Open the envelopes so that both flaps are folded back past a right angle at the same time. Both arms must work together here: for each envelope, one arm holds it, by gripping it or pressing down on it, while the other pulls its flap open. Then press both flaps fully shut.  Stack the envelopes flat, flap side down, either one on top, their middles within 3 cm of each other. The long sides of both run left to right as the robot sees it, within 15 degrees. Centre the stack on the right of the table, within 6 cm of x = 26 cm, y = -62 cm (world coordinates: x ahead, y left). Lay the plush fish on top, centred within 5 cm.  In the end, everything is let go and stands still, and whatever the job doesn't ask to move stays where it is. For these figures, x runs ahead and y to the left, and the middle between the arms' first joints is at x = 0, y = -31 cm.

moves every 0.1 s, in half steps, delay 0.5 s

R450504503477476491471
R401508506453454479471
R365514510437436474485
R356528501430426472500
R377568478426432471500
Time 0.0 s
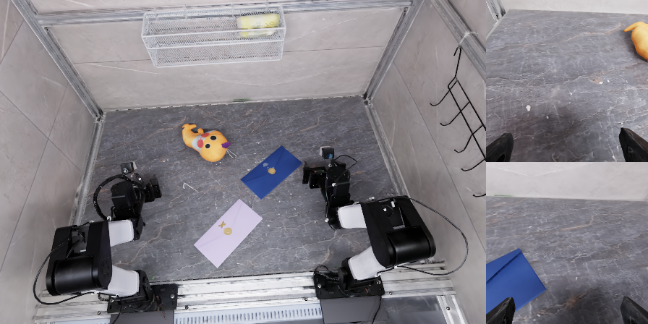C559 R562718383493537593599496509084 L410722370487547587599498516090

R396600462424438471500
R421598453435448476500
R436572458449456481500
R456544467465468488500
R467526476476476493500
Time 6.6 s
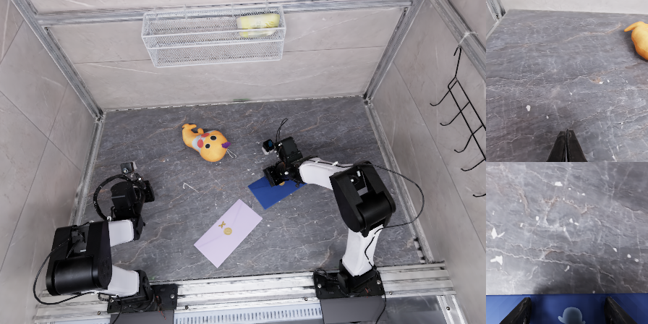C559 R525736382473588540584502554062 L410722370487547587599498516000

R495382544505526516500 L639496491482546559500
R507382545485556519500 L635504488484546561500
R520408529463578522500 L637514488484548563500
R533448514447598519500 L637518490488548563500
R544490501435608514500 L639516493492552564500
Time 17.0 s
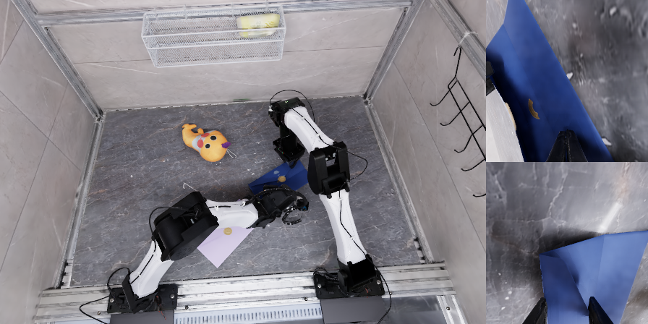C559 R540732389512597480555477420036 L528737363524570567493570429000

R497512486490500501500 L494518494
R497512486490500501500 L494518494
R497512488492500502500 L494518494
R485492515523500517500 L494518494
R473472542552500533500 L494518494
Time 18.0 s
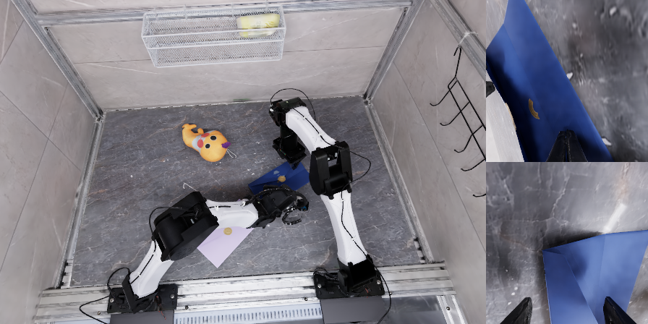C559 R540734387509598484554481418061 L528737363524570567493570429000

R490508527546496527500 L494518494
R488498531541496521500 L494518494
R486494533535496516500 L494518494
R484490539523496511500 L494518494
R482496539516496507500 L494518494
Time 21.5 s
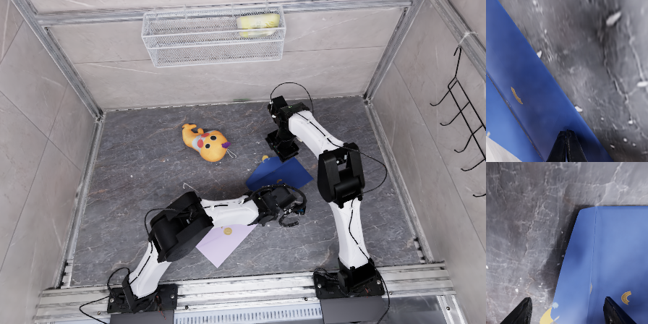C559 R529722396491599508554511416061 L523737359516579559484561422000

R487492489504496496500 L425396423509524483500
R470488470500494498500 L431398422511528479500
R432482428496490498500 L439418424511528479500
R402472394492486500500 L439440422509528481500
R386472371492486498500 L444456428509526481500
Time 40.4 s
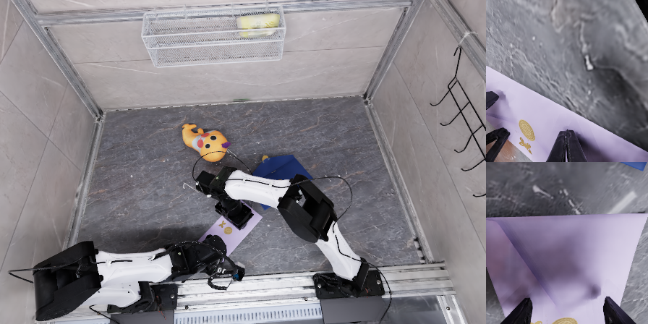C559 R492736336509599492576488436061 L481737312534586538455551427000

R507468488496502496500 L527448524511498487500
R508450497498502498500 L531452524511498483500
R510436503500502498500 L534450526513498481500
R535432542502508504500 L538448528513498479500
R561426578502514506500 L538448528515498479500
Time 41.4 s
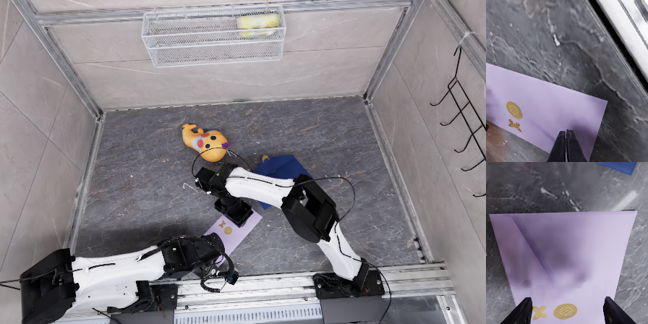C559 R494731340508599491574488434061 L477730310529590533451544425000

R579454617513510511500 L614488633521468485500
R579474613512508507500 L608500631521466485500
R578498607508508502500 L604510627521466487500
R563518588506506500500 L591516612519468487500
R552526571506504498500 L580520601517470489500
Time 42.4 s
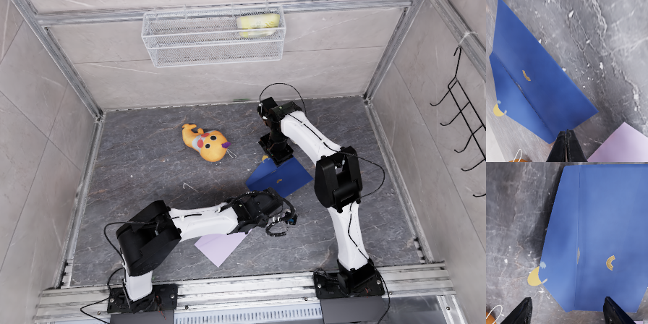C559 R526722389495600503555505417061 L520727352527577558480563425000

R503506510 L505508518504490498500
R506504506 L501508514504492498500
R506502506 L499510512504494498500
R506502504 L497514510502494500500
R506500504 L497514510502494500500
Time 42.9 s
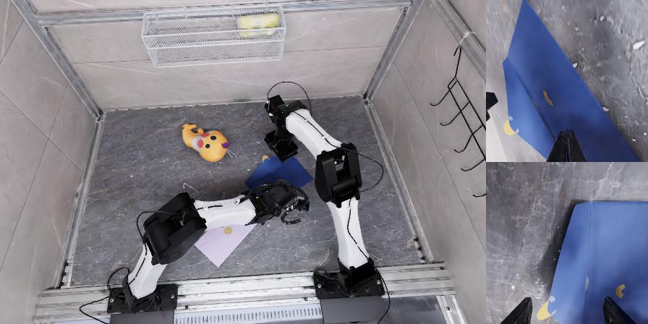C559 R529725394495600505555507417061 L527729360525574563487567427000

R506502504 L498514508
R506502502 L498508506
R506502502 L502498504
R504502500 L502494502
R504502498
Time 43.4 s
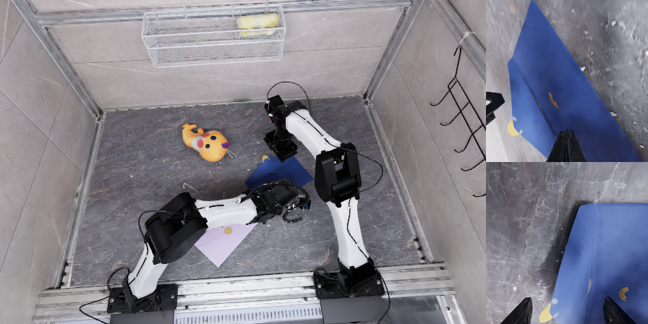C559 R529726395494600506555508417061 L527730361524573564489567427000

hold
hold
hold
hold
hold
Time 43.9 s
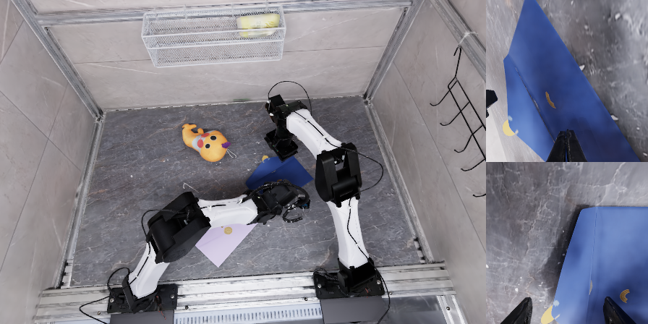C559 R529726395495600506555508417061 L527730362523573565490568427000

R500510500498500498500 L500518500
R500522500496500498500 L500536500
R500534498494498496500 L500546498
R500542498492498496500 L494554494
R505534490490498493500 L489554489
R507522482490500493500 L489548489
R507514482483500489500 L493536492
R507512482475500484500 L495530492
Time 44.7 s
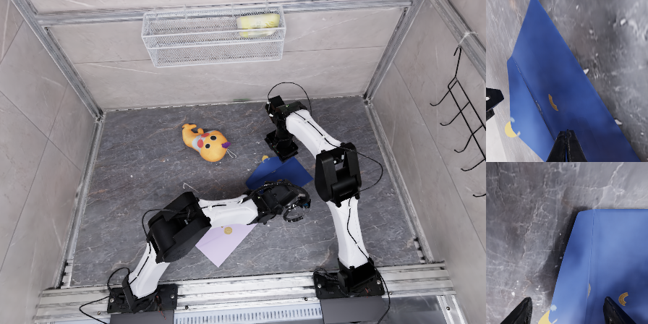C559 R530729395497600504555505417061 L528732363524571566491569428000

R502508492481500487500 L493524492
R503502490489500491500 L493522492
R508484474494500496500 L491524489
R508470474 L491524489498500506500
R512462469 L491522489
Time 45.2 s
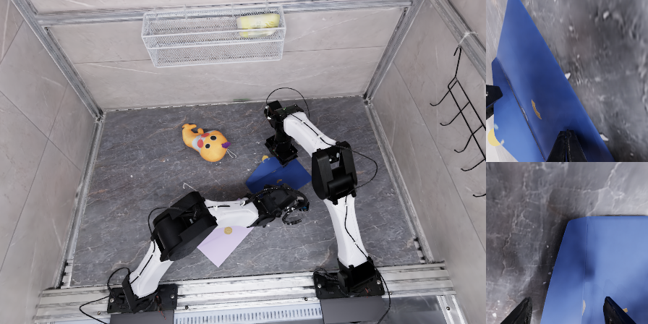C559 R531734395502600497556496417061 L528736363524571566491569428000

R509444477508500502500 L493520492498500506500
R514446475508500502500 L493520490496502506500
R515450477508500502500 L493518492496502506500
R518458475506500500500 L493518490496502506500
R520464475504500500500 L493518490496502506500
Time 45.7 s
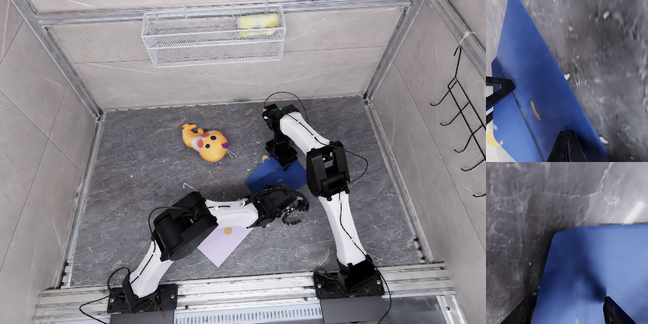C559 R533737390506599490555488418061 L528737363524571566492570429000

R520468475 L493518492496502506500
R519470477 L492518494494502506500
R517476479506500502500 L493516492496502506500
R515480483508500502500 L493516492496502506500
R509490491506500502500 L494514494496502504500
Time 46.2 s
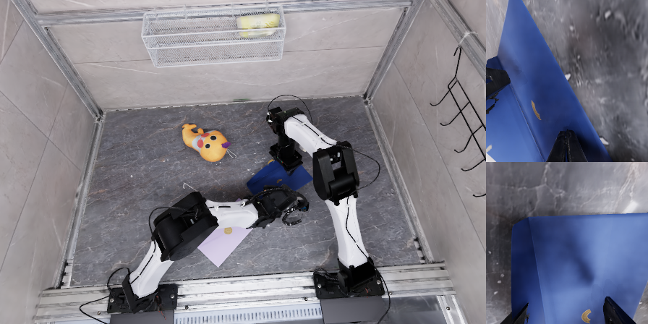C559 R537734383507599488555486418061 L528737363524570567492570429000

R509500491 L494514494496500504500
R506514494 L496492496496502504500
R504522496 L496472500496502504500
R502520496502500500500 L496450500496502504500
R504526494498502500500 L496430500
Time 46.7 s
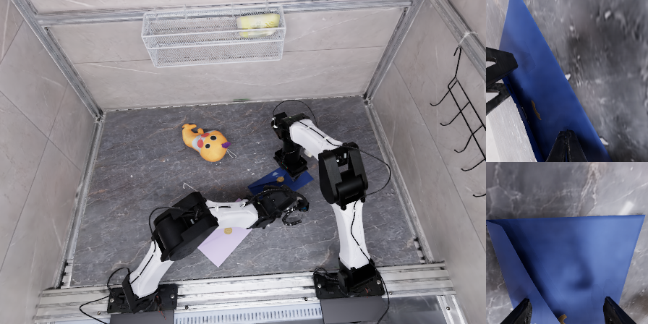C559 R540735379507599489556487418061 L528737363524570567493571430000

R504522492 L498420500
R504522492 L504412504
R509500491 L511412511507500490500
R511478489494502498500 L519412517509500487500
R505470516496502500500 L523414519511500483500
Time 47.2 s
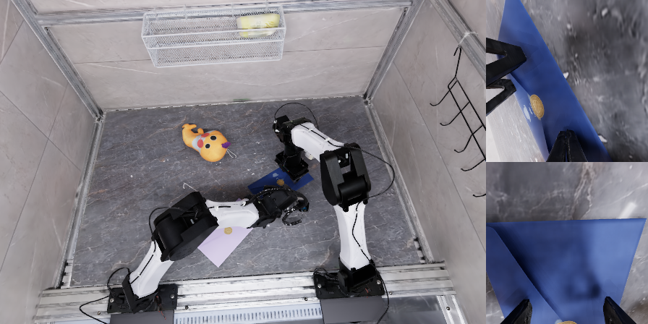C559 R541736379506599490556489418061 L527737362522572565490568428000

R497462544498502502500 L527412522513498481500
R490474566504500504500 L527412524513498481500
R488496559506500504500 L529412524513498479500
R495514524 L511382513514508475500
R498518506 L496356502516516469500
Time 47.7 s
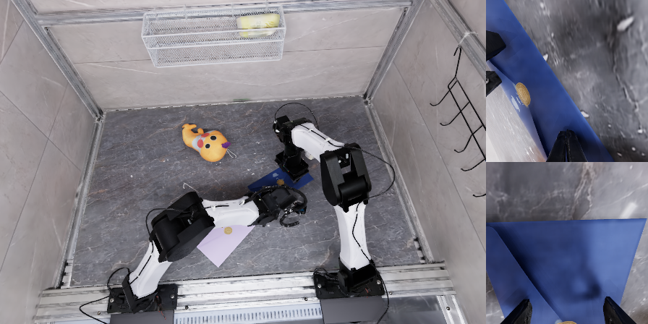C559 R541735380506599491555489418061 L524737360517578561484563424000

R498516502 L457356477516536463500
R496514502 L430380460517552459500
R498520498 L413414443529570458500
R500524494 L420422437543582453500
R500518494 L430430432563590452500
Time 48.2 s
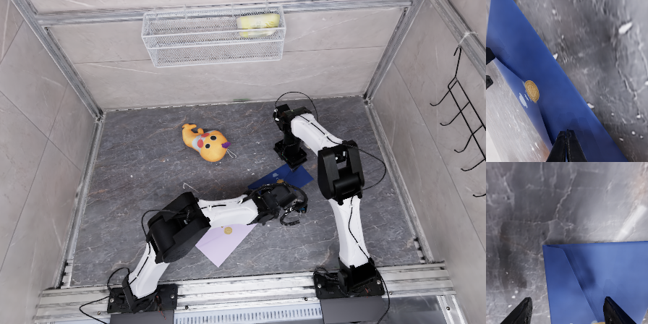C559 R540735389504600494555492417061 L522724358525575561486565426000

R498508500 L442426432579592451500
R498506500 L462436442587586457500
R496506500 L475444448590580464500
R496506500 L492452459578562471500
R498506500 L496460466562544476500
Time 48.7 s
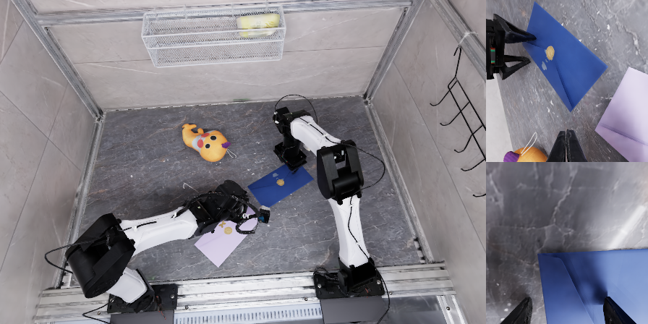C559 R540738389504600494556492417061 L498715346557563553477574436000

R498506500 L505466476545530481500
R496506500 L509474489533518486500
R498506500 L508478497525510490500
R498506500 L504480498519506491500
R498506500 L502484498512504493500
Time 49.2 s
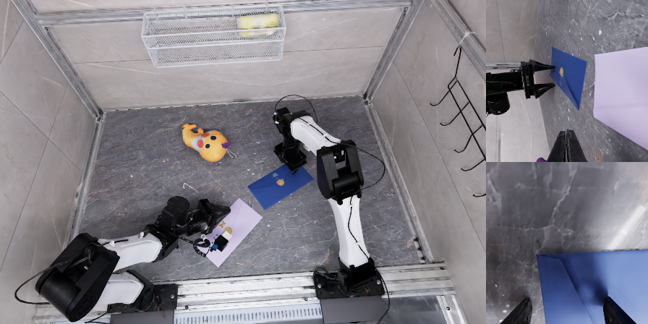C559 R540738389504600494556492417061 L487715337584535541474593474000

R498506500 L500488498510502495500
R498506500 L500492498508502497500
R498506500 L498494498506500496500
R498506500 L498496500
R498506500 L498496500
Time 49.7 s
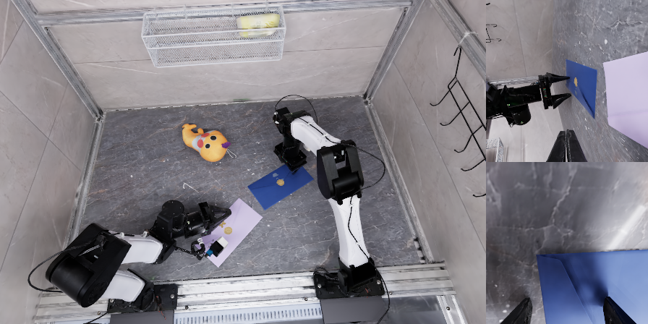C559 R540738389504600494556492417061 L488713336589526538478597486000

R498506500 L500496502
R498506500
R498506500
R498506500
R498506500
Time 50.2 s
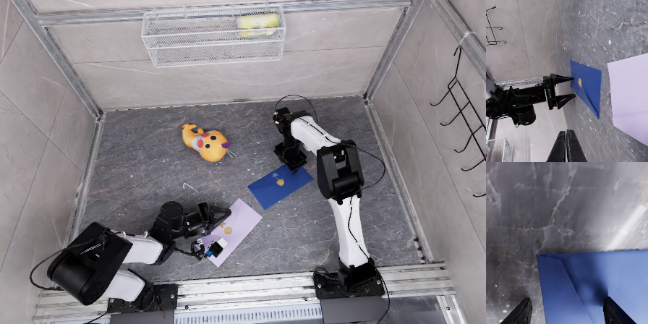C559 R540738389504600494556492417061 L488712336589523539479597489000

R498506500
R496508500498500500467 L500502500498500502540
R498508500498500500467 L500502500498500502540
R500506494496500500482 L500502498498500502533
R501504490494500500493 L500500500500500500509
R500504492494500500493 L500498500502500500505
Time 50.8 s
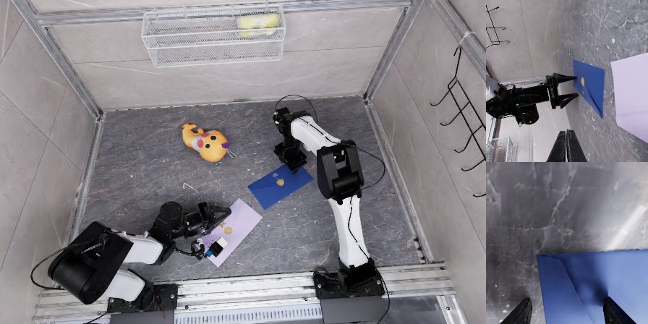C559 R540738389504600494556492417061 L488712336589522539480597490000

R500502492496500500493 L500496500
R500490492
R500478494
R497458486
R493436480
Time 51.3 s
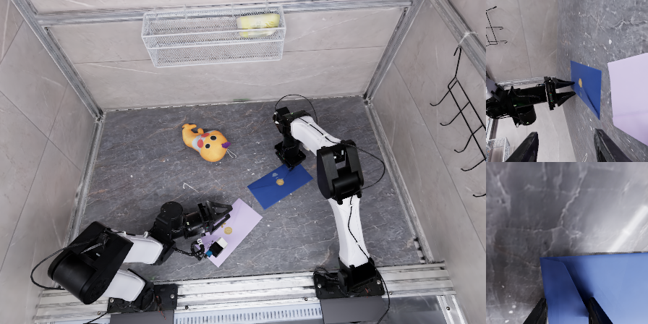C559 R539738390503600495556494417035 L488713336589523539479597489047

R482426463498506506490
R469416450499512514490 L500500500
R458412427499520522504
R446410406498522526500
R438416400500524530490
R434426402500526532490
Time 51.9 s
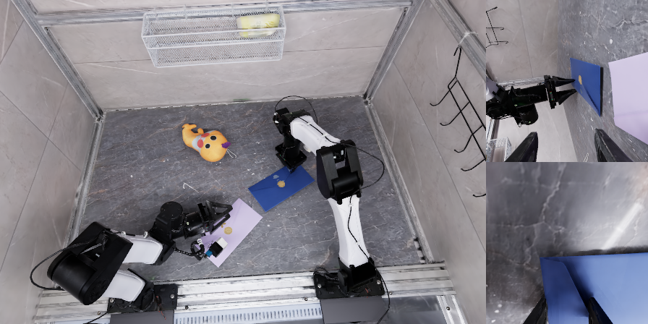C559 R540737386505599489555488417035 L488712336589523539479597490047

R447440443505522524504 L521506509
R461450482509516519500 L541510519
R471458508513510513500 L556514530
R479462509513506511490 L564504538
R484462507513502509490 L544492533502496496500
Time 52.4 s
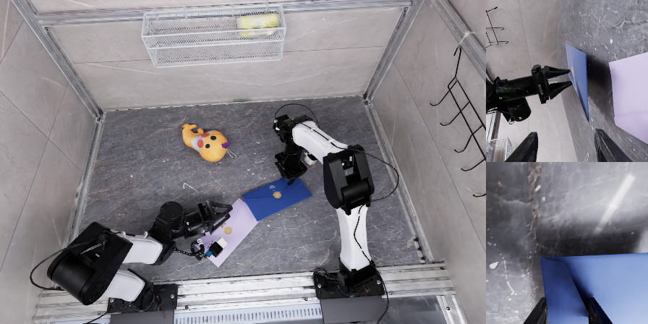C559 R534729367493598479546485413035 L488712336589523539479597490047

R486462505512502507504 L525488524502494496500
R488464505512500507500 L509490515500496496500
R490474505508500504500 L507494510
R496488504504500502490 L507492510
L507494508
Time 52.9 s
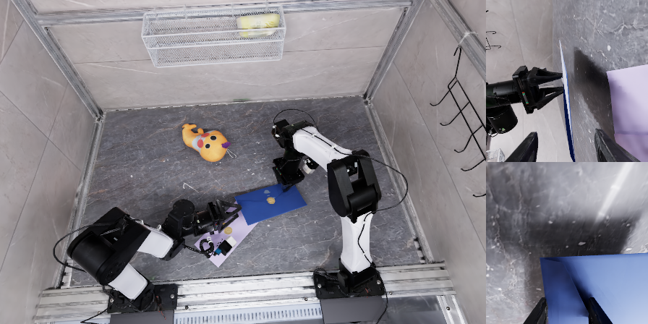C559 R531728364487597480541487410035 L497716338589525537477597490047

R500500502500500500504 L505494508
L504498504
hold
R500500504502500500490
hold
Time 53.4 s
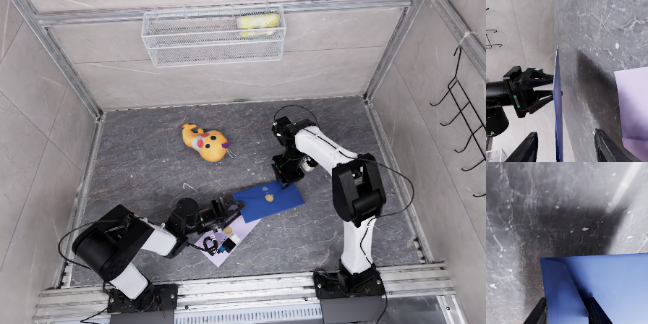C559 R530723364485598484541492409035 L498715340589524538478597490047

R500500502500500500504
hold
hold
R500500502500500500490 L500500500500500500460
L500500500500500500460
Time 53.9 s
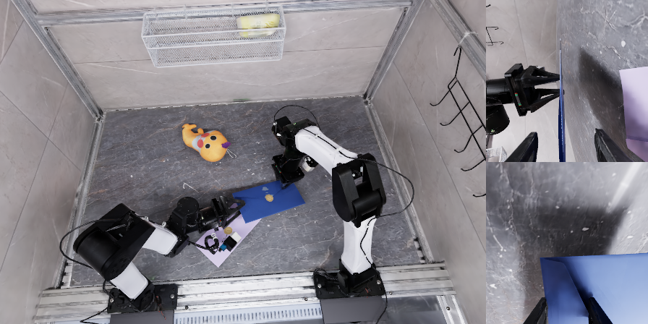C559 R530723364484598484541492409035 L498715340589524539479597489047

R500500500500500500504 L500500500500500500472
L500500500500500500493
hold
hold
R500500498500500500527
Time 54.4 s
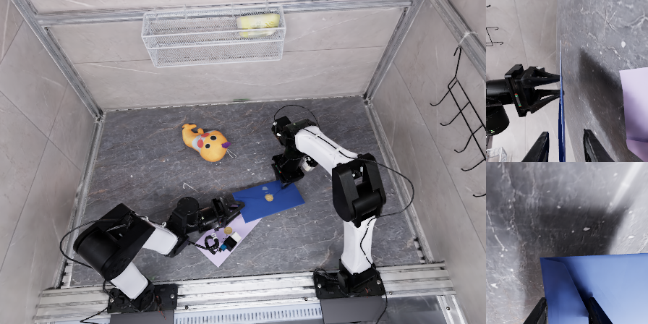C559 R530723365484598485541492409035 L498715340589524539479597489006

R500498500500500500528
R519458515500500500518
R536418532
R569406552512492495500 L514484501465496476499
R603426558521484487500 L528464502431492452499
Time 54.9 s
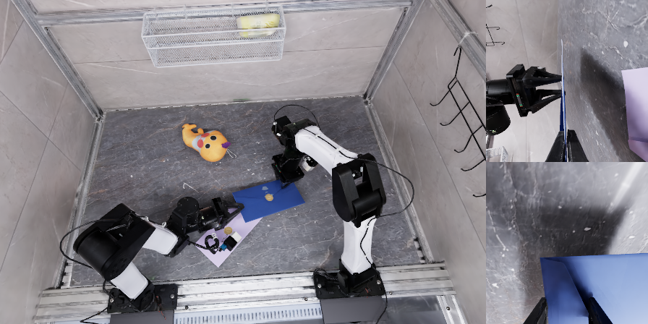C559 R530723365484598485541493409044 L498714340589523539479597490001

R633464554525478478500 L550452507400492438499
R642468565534474474500 L561444512384494435499
R643460581544470475500 L573452517372498438499
R643454593550468475500 L575468517361500443499
R640452601554468477500 L577488513353504447499
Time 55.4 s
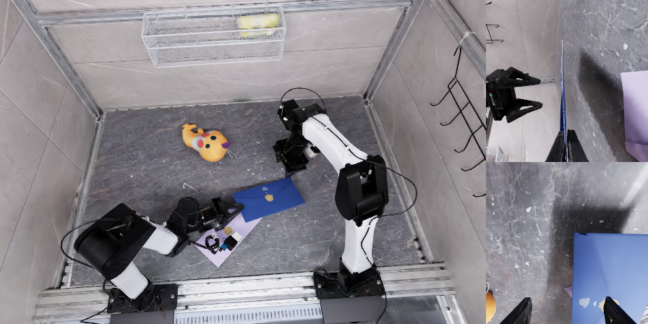C559 R537709375483598495542502409062 L500714341590522538489595471001

R640450607556468475500 L577498511351506451499
R597460580543474481500 L576502509348504457499
R553466555529480484500 L573500511350502463499
R520474533519484489500 L571500510348500471499
R505478522514488493500 L569510512347498477499
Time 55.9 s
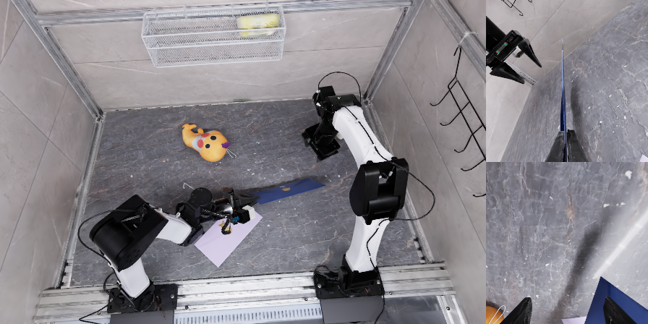C559 R564704389493599514553516417062 L515707346595513528520546414001

R505486516510492493500 L568520510345498482499
R505486514510494493500 L568528510343500484499
R505488510508496495500 L564544508345498486499
R504490506506498496500 L560558506348498489499
R502492502 L548576501370496496499
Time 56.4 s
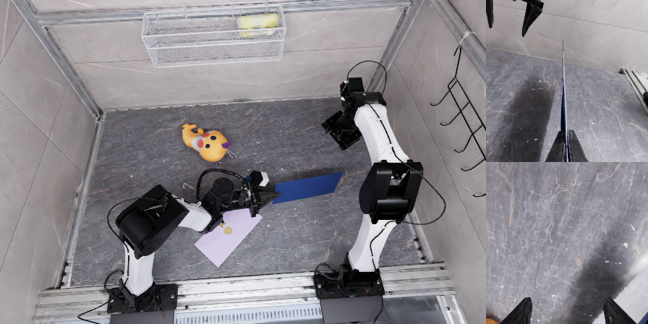C559 R573701395496597525560522423062 L529708349597512520523466409001

L538582496390494501499
L522568495428496502499
L514554495460498500499
R500504498 L506528496482500497499
R500504498 L504514498492502498499
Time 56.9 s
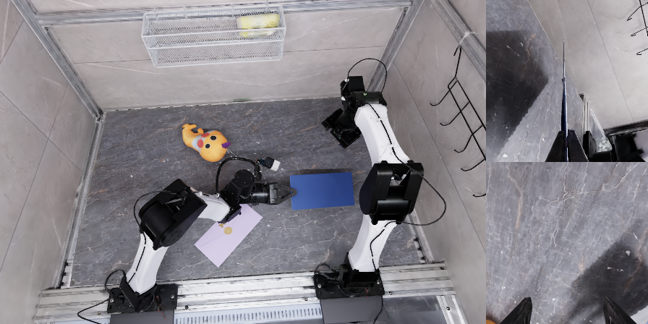C559 R574699397498596529562524426062 L543720352598519510521404479001

R500504498 L502508496
R500504498 L502508496
R500504498 L500508496
L500508496
L500508496
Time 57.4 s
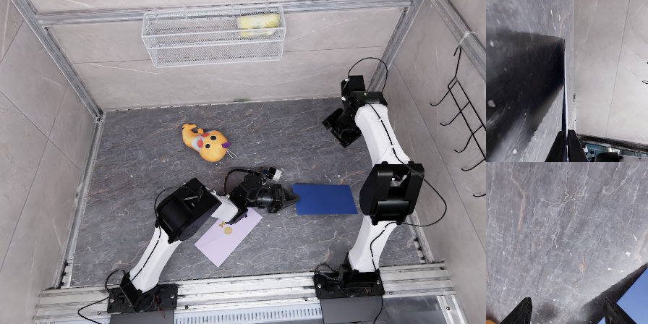C559 R574699397498596529563524426062 L545727352597521508521402503001

L500506496
L500506496
L498506496
L498506496
L498504498
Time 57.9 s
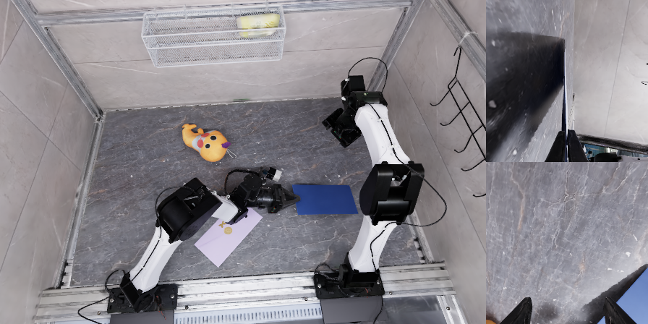C559 R574699397498596529563524426062 L545728352598521507520402503001

L498504498
L498504498
L498504498
L498504500
L498504500
L500504500
L500504500
L498504500500500504529
L498504500500500506529
L502506500501500522519
L506500504504500536500
L508500506505498550500
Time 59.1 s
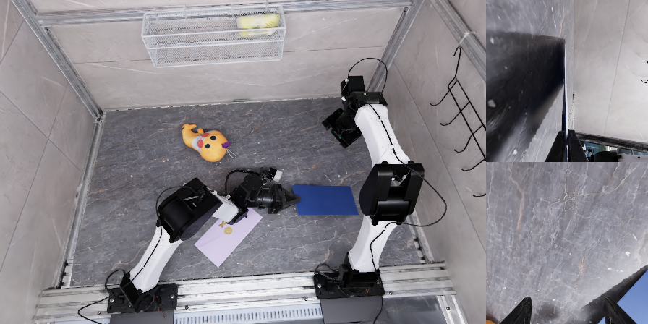C559 R574699397498596529563524426062 L545728352598521506521402504005

L505502508504498560500
L498492508507498553500
L485490509507498547500
L452480505506496536500
L426472503506496528500
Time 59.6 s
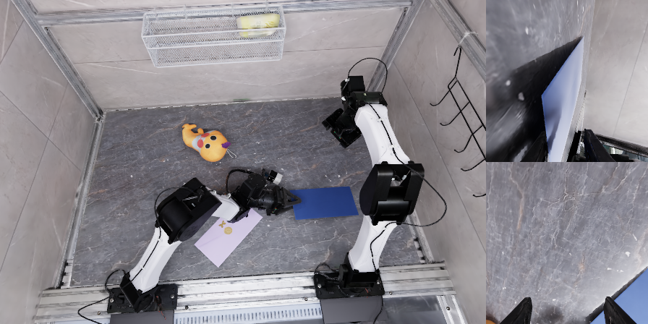C559 R574699397498596529563524426062 L545734350593537503537407508029

L414446503519500519500
L411420509531506510500
R454508473494498504500 L421394517544510503500
R409516446488494507500 L429384518550514499500
R372522424483492509500 L410396500580532505500
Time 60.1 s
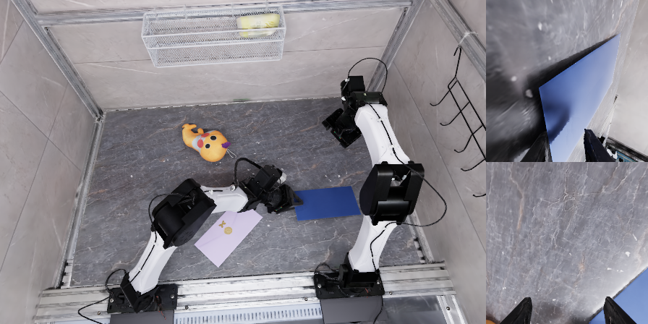C559 R574699397498596529563524426062 L543735349579561500561421507029

R359512419485494511500 L389416485607546513500
R365512420486498507500 L371432474629558522500
R373518420484500505500 L371434478641566527500
R375528420484500501500 L375436484648570531500
R379536418482502499500 L375444486650570537500
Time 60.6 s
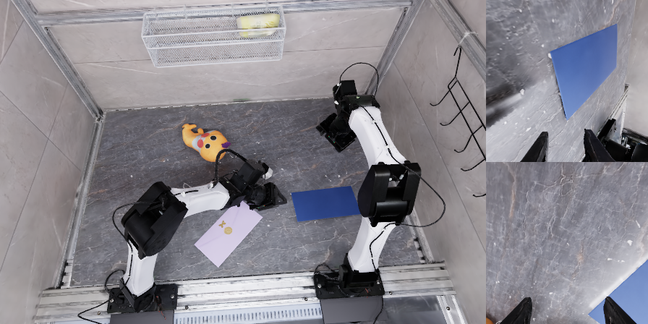C559 R563704391495597522565520427062 L527721347576564506565425487029

R381540419482502497500 L373456482647570547500
R381548420482502493500 L373462482643570555500
R383564421481504491500 L375474480636568563500
R385574423479504487500 L375486478630566568500
R390574429483504485500 L387500477614558569500
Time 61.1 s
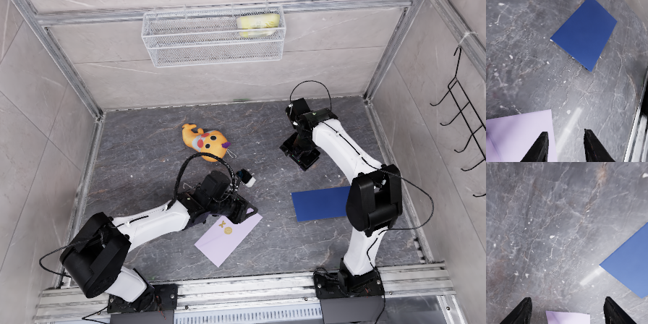C559 R535709374492599511571514431062 L501713337573565523552470420029

R390566437489502485500 L397506478600552568500
R401558446493502488500 L417508483582542561500
R415552453495502488500 L429510486569536552500
R436544464495504488500 L448510491550526539500
R452540471497504488500 L462506496536518530500
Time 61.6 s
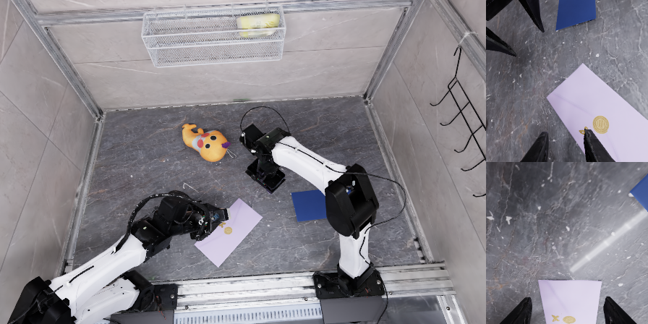C559 R509720357496600500575503434062 L477709331566561544510551414029

R469530480497504488500 L482500499523512517500
R483522485497504488500 L490498501515506509500
R495514492499504490500 L494496504510502503500
R504512496499504490500 L494492506510498501500
R508510497499502490500 L496490506508498498500
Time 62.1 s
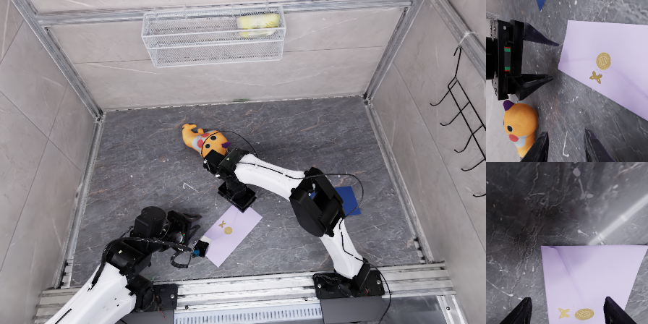C559 R491729347501600496577497436062 L465710327560559554475578442029

R508510497498500492500 L496488506508498498500
R506510498498500492500 L496490506506496498500
R506510498498500492500 L498494506
R504510498498500492500 L498496506
R504508498500500494500 L500496504
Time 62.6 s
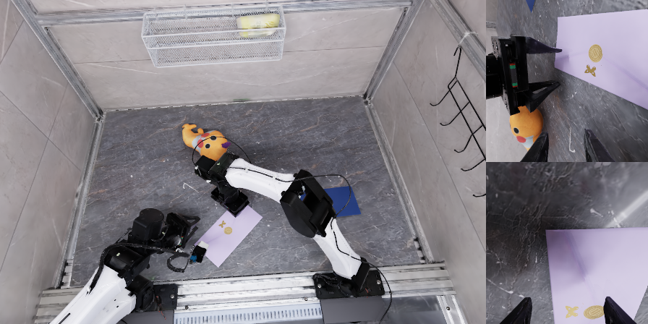C559 R488731345502600495575495435062 L464711326559561553469578446029

R504502498 L500494504
L500494504
L502496502
hold
hold
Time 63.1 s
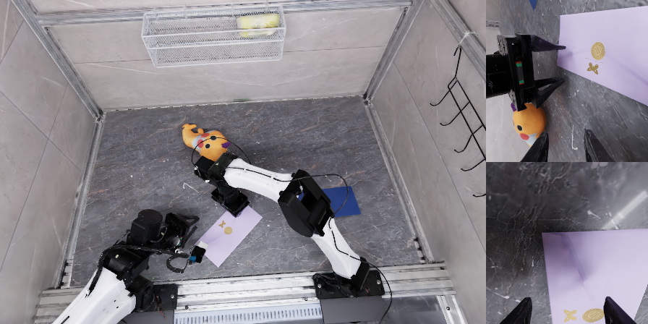C559 R488732345505600494575492435062 L463711327559559555469579447029

hold
hold
R500512504
R498524506500496502500
R498530506
